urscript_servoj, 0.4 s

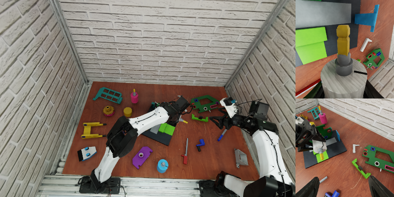R joints -19 66 60 -45 -48 -44, 308 -280 254, 63 56 -54, 66 -75 0, 80. L joints -51 121 104 -43 -10 -112, 354 -86 133, 44 -27 -86, 78 -37 51, 53. Camera -111 93 905, 61 -2 -79, 2 -100 4
servoj([-0.3345, 1.1548, 1.0440, -0.7916, -0.8298, -0.7645]) # right
rq_move(34) # right
servoj([-0.8896, 2.1110, 1.8091, -0.7485, -0.1804, -1.9555]) # left
rq_move(110) # left

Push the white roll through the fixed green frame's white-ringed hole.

servoj([-0.3382, 1.1432, 1.0307, -0.7895, -0.8173, -0.7577]) # right
rq_move(33) # right
servoj([-0.8657, 2.1144, 1.7389, -0.7234, -0.2186, -1.9675]) # left
rq_move(143) # left
